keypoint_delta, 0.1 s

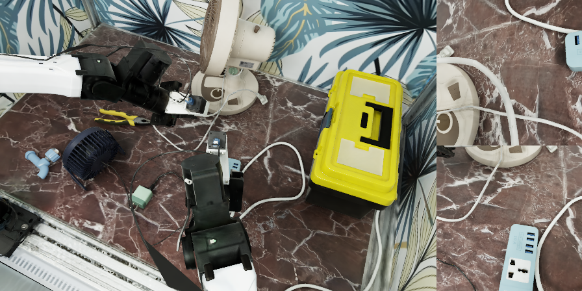R -1 562 310, 7 59 81, 100 0 -8, 52. L -62 586 484, 67 72 19, -23 44 -86, 3. Camera 750, 0 83 56, 100 0 0

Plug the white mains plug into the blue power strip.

R500500500505500500496500501 L485436505543449507542443491
